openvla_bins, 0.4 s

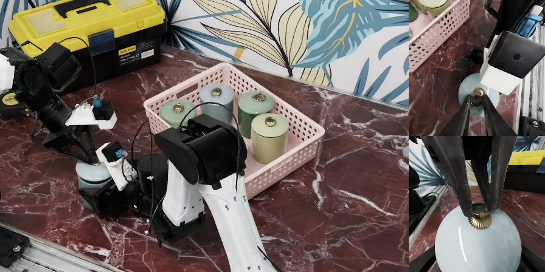R -217 91 1403, -79 -23 56, 59 -53 61, 79. L -226 38 1365, 56 71 43, -21 62 -76, 23. Camera 1060, -1 -74 -67

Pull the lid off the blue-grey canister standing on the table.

128 125 125 128 128 128 193 127 129 128 128 128 128 35
